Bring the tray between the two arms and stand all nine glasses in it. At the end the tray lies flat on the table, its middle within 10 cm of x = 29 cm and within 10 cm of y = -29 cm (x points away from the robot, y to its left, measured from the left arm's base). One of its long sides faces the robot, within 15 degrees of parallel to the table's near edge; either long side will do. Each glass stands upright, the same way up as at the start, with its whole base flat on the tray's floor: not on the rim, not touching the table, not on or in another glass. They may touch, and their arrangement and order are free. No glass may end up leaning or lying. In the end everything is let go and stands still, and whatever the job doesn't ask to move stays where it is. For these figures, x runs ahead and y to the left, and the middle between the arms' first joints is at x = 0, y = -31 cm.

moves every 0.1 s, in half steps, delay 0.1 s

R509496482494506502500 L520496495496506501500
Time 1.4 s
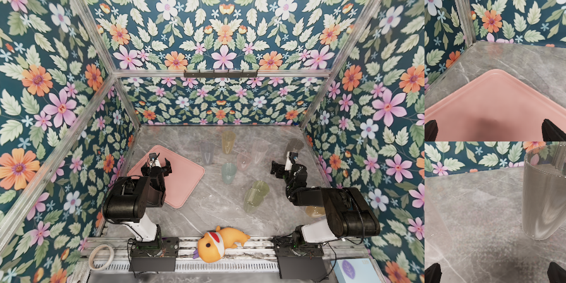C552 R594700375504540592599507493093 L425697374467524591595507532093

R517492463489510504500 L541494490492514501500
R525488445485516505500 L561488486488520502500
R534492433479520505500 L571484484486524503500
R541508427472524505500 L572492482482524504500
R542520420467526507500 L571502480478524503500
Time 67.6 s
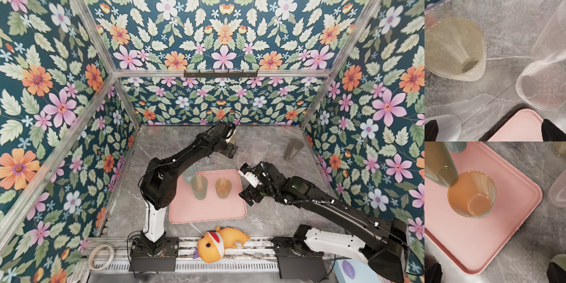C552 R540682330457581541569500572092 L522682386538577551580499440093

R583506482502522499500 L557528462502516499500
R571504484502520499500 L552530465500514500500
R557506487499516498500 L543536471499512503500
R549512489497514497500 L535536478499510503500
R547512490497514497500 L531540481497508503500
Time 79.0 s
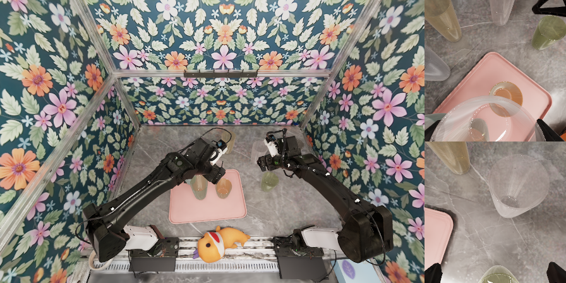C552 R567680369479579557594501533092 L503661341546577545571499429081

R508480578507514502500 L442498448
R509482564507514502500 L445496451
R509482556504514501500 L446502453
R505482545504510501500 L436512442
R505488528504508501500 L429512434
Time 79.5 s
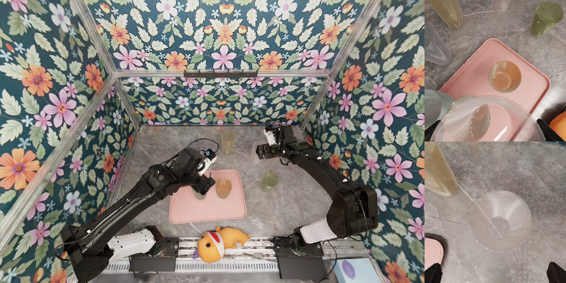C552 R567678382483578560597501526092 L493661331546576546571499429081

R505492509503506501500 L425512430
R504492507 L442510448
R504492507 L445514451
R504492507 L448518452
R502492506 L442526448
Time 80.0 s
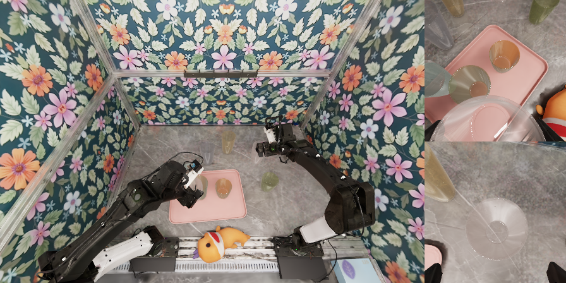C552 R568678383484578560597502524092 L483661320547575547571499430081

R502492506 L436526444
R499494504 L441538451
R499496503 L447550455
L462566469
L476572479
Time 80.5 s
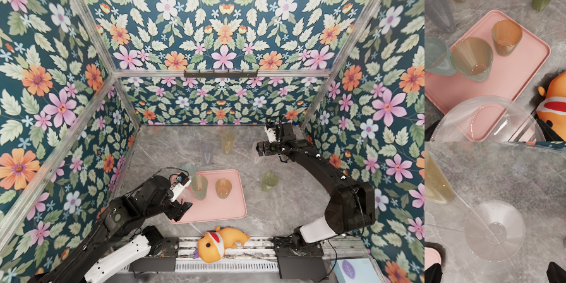C552 R568678383484578561597501523092 L472668311546575548572500431081

L492572494
L505568509
L521564524507500496500
L531560536510500492500
L538558542512500492500
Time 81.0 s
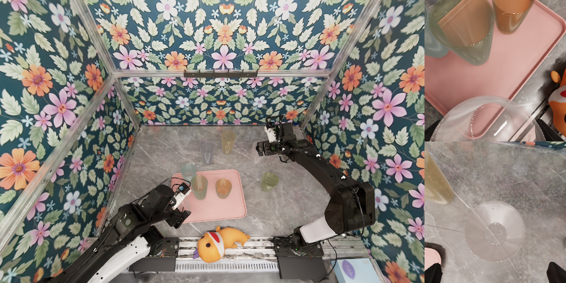C552 R568677384484578561597501523092 L472686311542580543572499431081

L533536540512498492500
L533530540512498492500
L530522538513498489500
L526522531511500490500
L519520523510500492500
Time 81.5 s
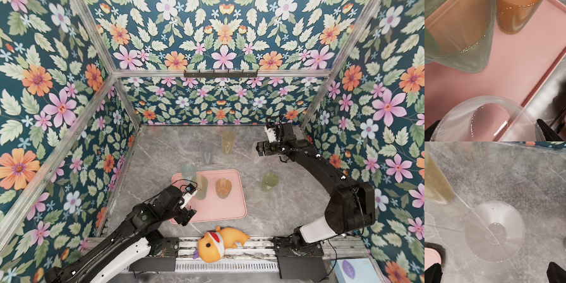C552 R568677384484578561597501523092 L476697316543579544572499431081

L515516518510500492500
L511514513510500492500
L508512510508500493500
L505508509509500495500
L505508509509498495500
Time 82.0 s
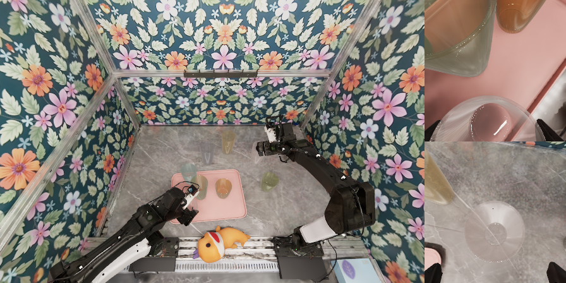C552 R568677384484578561597501523092 L477701317544578545572500430081

L505510509509498495500
L505510509507498496500
L503506509507498496500
L505500509506498494500
L503498508507498496500
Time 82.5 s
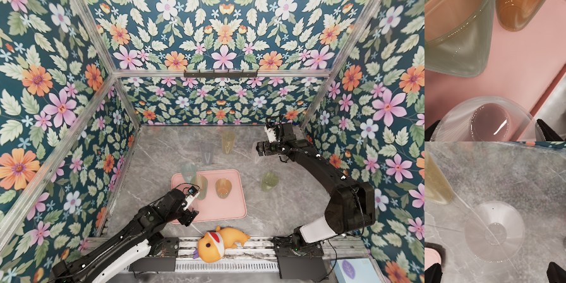C552 R568677384484577561597501523092 L478704317544577545572500430081

L502498506507500496500
L502496506505498496500
L502496506505498496500
L502496506505500496500
L500496506505498496500
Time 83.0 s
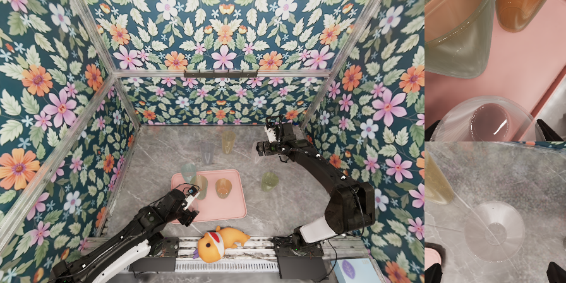C552 R568677384484577561597501523092 L478704317545576546572500430081

L501498504
hold
hold
hold
hold
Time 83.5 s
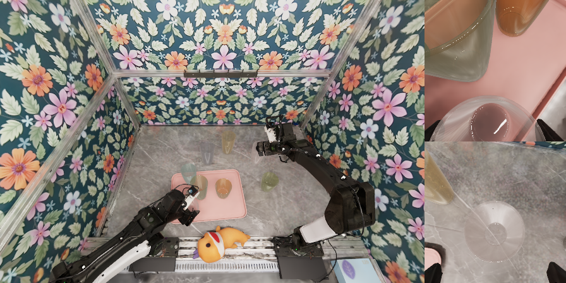C552 R568677384484577561597501523092 L478703318546575547572500430081

hold
R498516507501498497500 L498500501501500502514
R496532514 L498500501501500502513
R496548520 L498500501501500502509
R497570522
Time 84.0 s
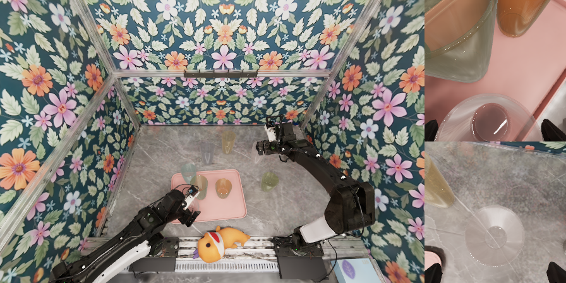C552 R568678386484576563597501523092 L478703318546575548572500431093

R496578525 L497482499
R495574529 L499462498
R493560536 L499440498
R493552541 L499424498
R493544541 L496428495
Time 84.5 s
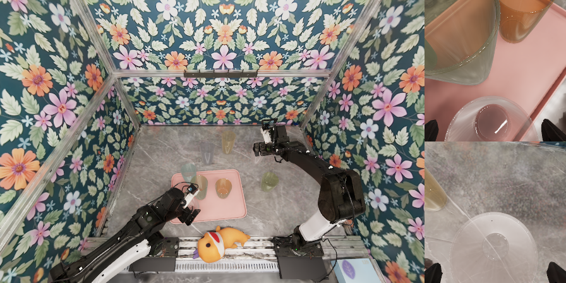C552 R566689391484577561597502523092 L479695319547573550572500431093

R492530545 L493436492493500504500
R493512536 L492446503491498505500
R496502525 L494450515491494505500
R500502513 L496458531493492504500
R501504508 L499464540493490504500
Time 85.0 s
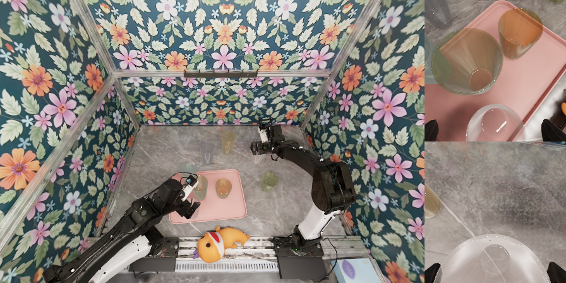C552 R565693396484577561597502523092 L479683323544574551575501434093

R501506508501500497495 L504464547495490504500
R500506506499500498495 L507462551496490501500
R502506506499500498491 L508456561499488498500
R501506502499500498491 L509448569501486497500
R502504499499500498491 L511446575503484497500
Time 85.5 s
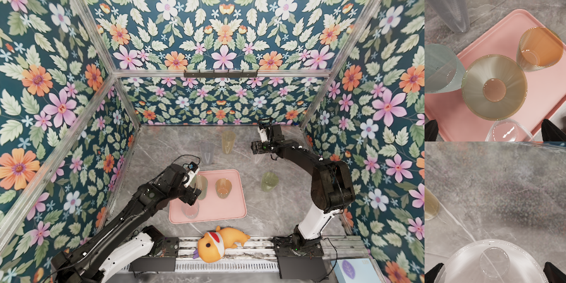C552 R565693397484577562597501523083 L479679334536578552581501442093

R502504499500500500491 L511452556505490496500
R502486499500500500495 L507460546503490497500
R499470498500500500495 L503466541501490497500
R499470498500500500495 L503474533501492497500
R499460498500500500506 L500480519501494497500
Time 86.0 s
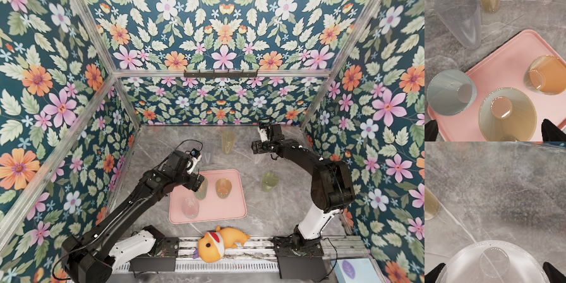C552 R565691397485577562597500523083 L481672344534576555585500447093

R501460496 L498488507
R500458494 L498488507
R500458494 L498488505
R501462491 L498488505
R501462491 L499490504
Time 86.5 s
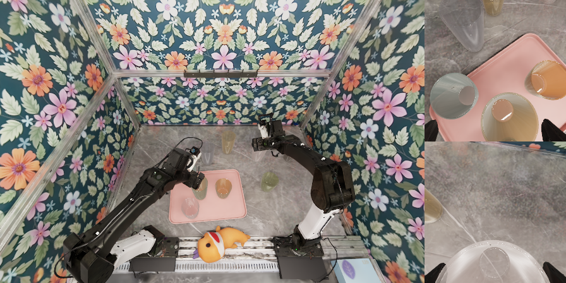C552 R565687398485578561597500523083 L481671344534576555585500448093

R502460493 L499494503
R500456494
R500454494
R500460494
R502464493
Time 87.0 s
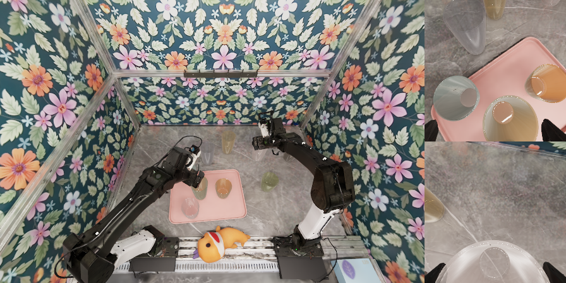C552 R565685398486579560597500523083 L481670345534575556586500448093

R500468494
R500466494505500502500
R499466496507500502500
R499466496507500502500
R499468496507500502500
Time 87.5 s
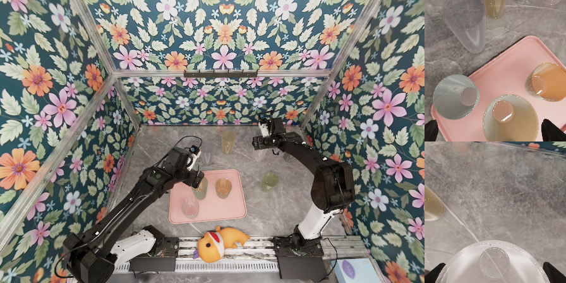C552 R566684397486579560597500523083 L481671345534576556586500448093

R499474498
R500486500
hold
R499508498
R499508498
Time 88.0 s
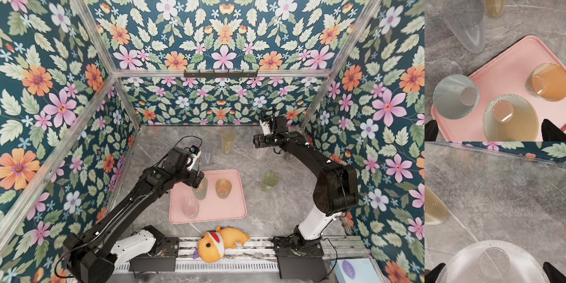C552 R566680397485577562597500523083 L481671345534576556586500448093

R499506498
R499506498
R499506498
R499506498
R499506498
R499506498
R499506498
R499506498
R499506498
R499506498
R499506498
R500506500
R499506498
R483504487498494501500
R468502475498488501500
R446496459498482501500
R434484449501478502500
R428474444505476502500
R450476458505482502500
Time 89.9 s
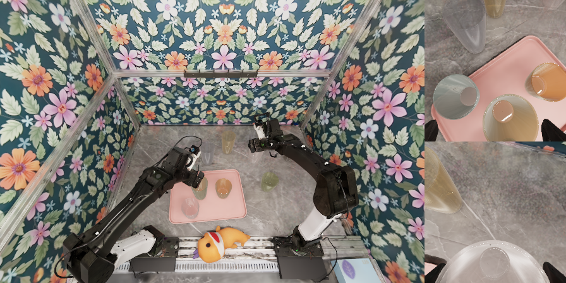C552 R556682390480578559594500533083 L481671345534576556586500448093

R450480460503482501500
R446484459503480501500
R433484447501476502500
R449484456501480502500
R450482458503480501500
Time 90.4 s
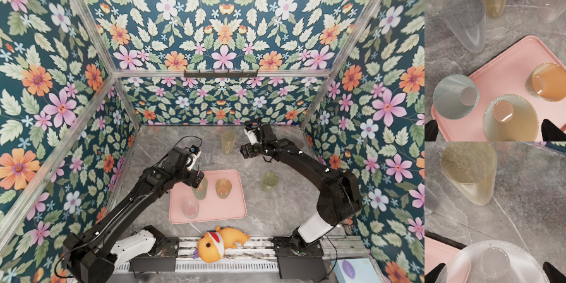C552 R543680381472578556589500545083 L481671345534576556586500448093

R448484454503480501500
R436486444500476500500
R449486456500480500500
R457484462503484501500
R461484465503486501500
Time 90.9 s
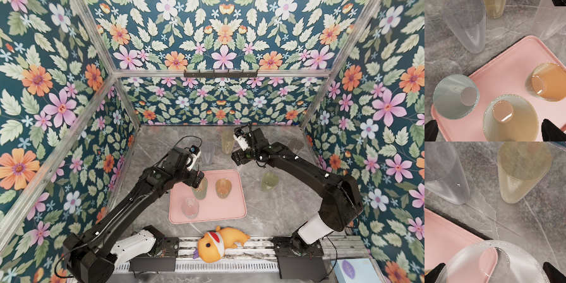C552 R532679373465578552583500556083 L481671345534576556586500448093

R455496462503484501500
R450510458501482502500
R467530471501488502500
R481536488503492503500
R487528500506496504500
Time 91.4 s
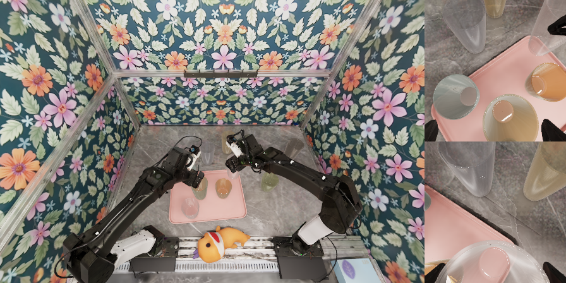C552 R526684365462580547578500563083 L481671345534576556586500448093

R487520506506498506500
R487514511506498506500
R489516510506498504500
R491514510504498505500
R490518508
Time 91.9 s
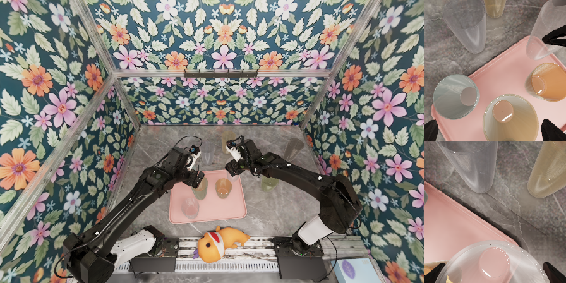C552 R525688365460578548578500563083 L481671345534576556586500448093

R492520507
R492522507
R492524507
R492520507
R494514506
